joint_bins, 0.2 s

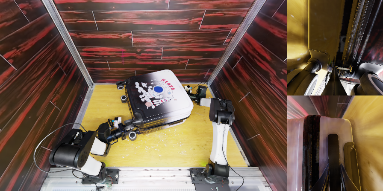R joints -10 146 96 19 -79 59, 549 -225 69, 31 94 -10, -3 -10 -99, 24. L joints -8 93 6 69 51 -82, 257 134 95, 49 -85 -18, 18 -11 98, 0. Camera -46 58 797, 63 0 -78, 0 -100 -1

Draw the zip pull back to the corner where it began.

129 129 129 128 126 129 0 140 157 148 139 152 123 0
